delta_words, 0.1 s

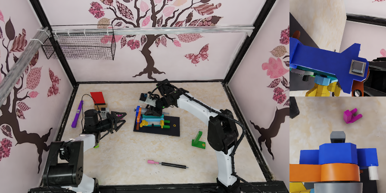R 10 753 516, -68 73 8, 12 1 99, 33. L -119 758 475, 80 25 54, 15 -96 23, 49. Camera 894, 0 77 64, 100 0 0

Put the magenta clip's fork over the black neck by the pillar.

R close 33 L left 25 down 19 away 23 tipnear 2 ccw 6 tipleft 8 open 1
